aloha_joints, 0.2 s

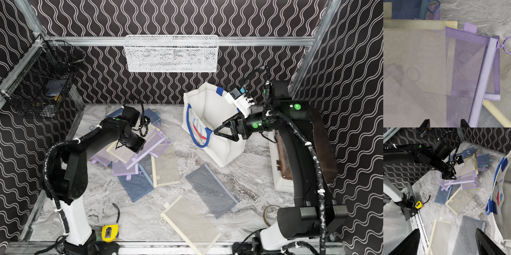R joints 3 88 105 -79 -54 -27, 300 -155 354, 23 82 -52, 76 -49 -43, 71. L joints -16 111 83 -44 0 17, 419 186 74, 31 -7 -95, -53 -84 -10, 40. Camera -129 -55 885, 63 0 -78, 0 -100 0
[-0.282, 1.937, 1.450, -0.762, -0.003, 0.299, 0.42, 0.051, 1.530, 1.824, -1.372, -0.942, -0.464, 0.76]

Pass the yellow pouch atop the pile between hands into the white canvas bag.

[-0.279, 1.950, 1.402, -0.697, -0.018, 0.298, 0.42, 0.051, 1.530, 1.824, -1.372, -0.942, -0.464, 0.75]
